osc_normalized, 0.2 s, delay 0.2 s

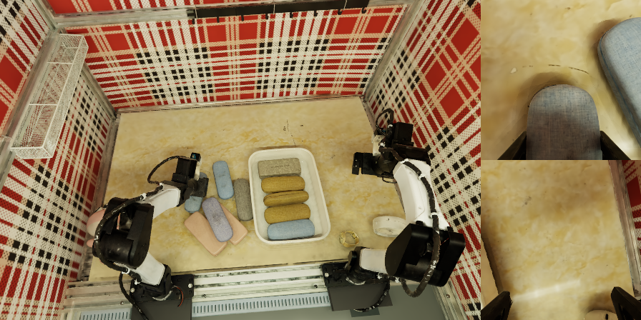R 297 -390 167, 39 -9 -92, -22 -98 0, 92. L 352 196 31, 51 -14 -85, -26 -97 0, 61. Camera -115 46 977, 51 -2 -86, -7 -100 -2

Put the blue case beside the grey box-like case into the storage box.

[0.000, 0.000, 0.000, 0.000, 0.000, 0.000, -1.00, -0.002, -0.001, -0.008, 0.002, 0.006, 0.000, 0.57]
